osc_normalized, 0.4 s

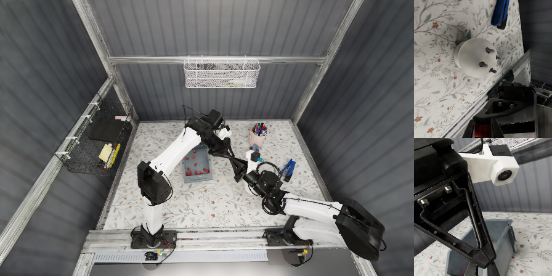R 269 -56 239, 78 63 7, 61 -72 -32, 9. L 282 -46 252, -12 -66 -74, -30 -68 67, 18. Camera -139 62 887, 64 0 -77, -2 -100 -1

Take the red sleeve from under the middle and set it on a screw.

[0.000, 0.000, 0.000, 0.000, 0.000, 0.000, 0.91, 0.000, 0.000, 0.000, 0.000, 0.000, 0.000, 0.69]
